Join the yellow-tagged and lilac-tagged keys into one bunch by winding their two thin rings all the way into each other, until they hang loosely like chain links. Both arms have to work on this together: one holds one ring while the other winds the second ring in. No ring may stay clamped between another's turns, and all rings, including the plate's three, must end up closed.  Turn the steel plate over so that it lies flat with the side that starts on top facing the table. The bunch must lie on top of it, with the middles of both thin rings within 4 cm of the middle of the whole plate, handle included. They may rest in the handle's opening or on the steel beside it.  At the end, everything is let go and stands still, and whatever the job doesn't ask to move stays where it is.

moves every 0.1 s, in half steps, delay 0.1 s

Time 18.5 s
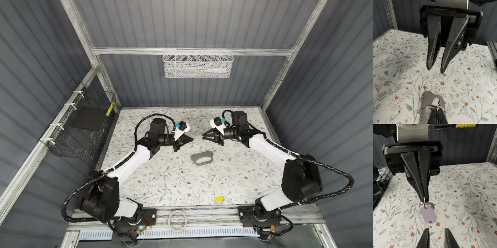C551 R521658360403523502503504600015 L509658356593529520523496403003

R475484492506494507500 L500490515510498489498
R478486493505494505500 L500502515504496493498
R479490497505496505500 L498506515503496495498
R480494501 L497508513503496495498
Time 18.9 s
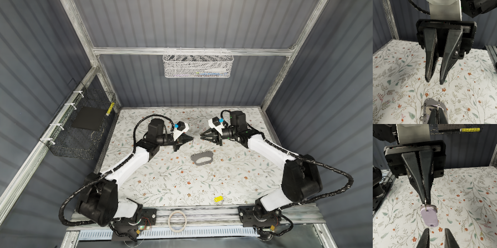C551 R519656358402521500501503600015 L509655355595524521521500402003

R480496503 L497508513
R478500503 L497506513
R477504506 L501502510
R477506508 L502502508
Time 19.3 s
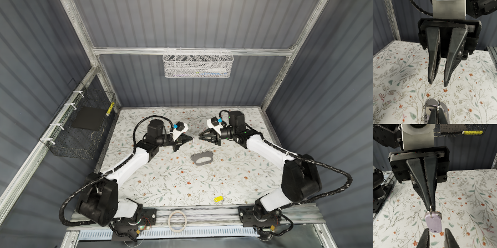C551 R516655358402520498499503600015 L509656356595522522523501403003

R482506509 L501506506
R488504509 L501508504
R492502508 L500506502
R494502508
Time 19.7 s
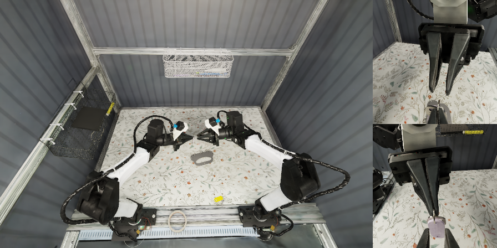C551 R514656358402520498499503600015 L509656357595521523523501403003

R493502506
R493502506
R495502505
R497500503
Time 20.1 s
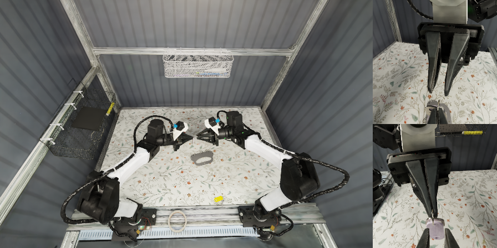C551 R514656358402520499499502600015 L509656357595522523523501403003

hold
hold
hold
hold
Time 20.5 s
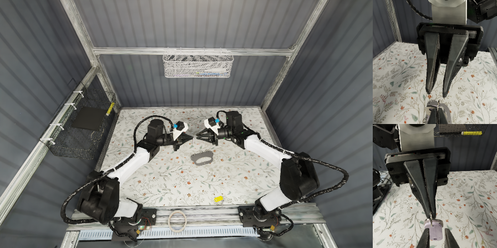C551 R514656359402520499500501600015 L509656357595522523523501403003

R497498497502498493500
R495496495504496484500
R494494493507492480500
R494494493510490475500
R498506490506492476495
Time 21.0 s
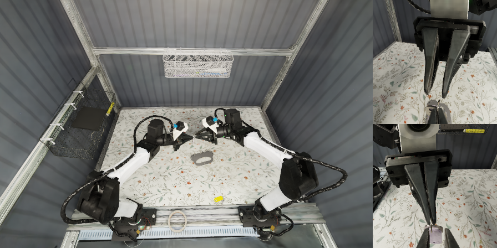C551 R512654359403525498498498600015 L509656357595522523523501403003

R497514488502492477495
R499518486500494484500
R496514491499496490500
R498510492499498494500
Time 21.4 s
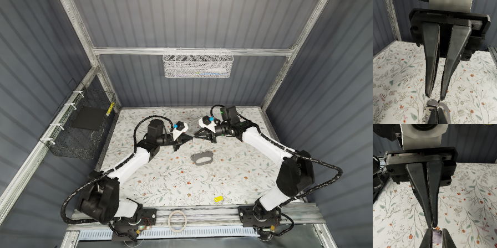C551 R511655358406533496494496600011 L509657357595522522523500403003

R499506494
R501502496
hold
R501500496
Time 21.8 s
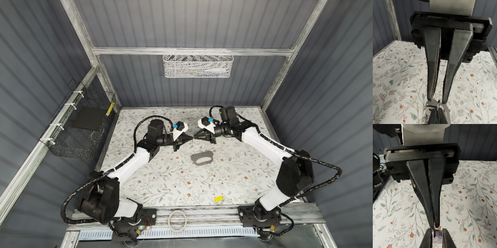C551 R511656358406535496494497600011 L509657357595522522523500403003

R501500496
hold
hold
hold
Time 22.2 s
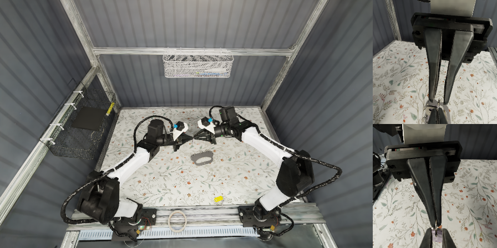C551 R511656357407536495494498600011 L509657357595522522523500403003

R500496500
R500494500
R500494502
R500496502
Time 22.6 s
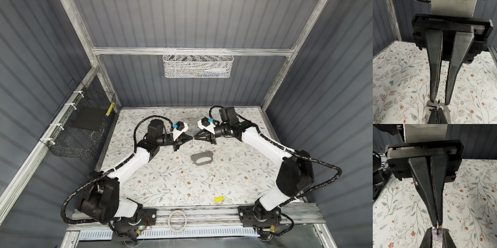C551 R511656357407536495494498600011 L509656357595522522523500403003

hold
hold
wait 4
R500502502
R500502502500500500489
